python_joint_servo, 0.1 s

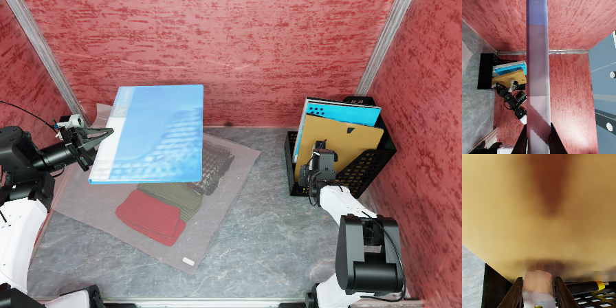R joints -3 89 51 -3 6 3, 419 -349 115, 73 -17 -66, -18 -98 5, 29. L joints 16 68 61 8 72 -90, 328 230 393, 56 -83 0, -2 -1 100, 20. Camera -127 -60 872, 64 -1 -77, 0 -100 1
right.servo_j([-0.061, 1.550, 0.882, -0.056, 0.108, 0.057])
right.gripper.move(0.029)
left.servo_j([0.286, 1.182, 1.071, 0.134, 1.257, -1.574])
left.gripper.move(0.020)

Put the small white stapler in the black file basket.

right.servo_j([-0.061, 1.584, 0.835, 0.037, 0.101, 0.055])
right.gripper.move(0.000)
left.servo_j([0.186, 1.094, 0.959, 0.066, 1.166, -1.465])
left.gripper.move(0.008)
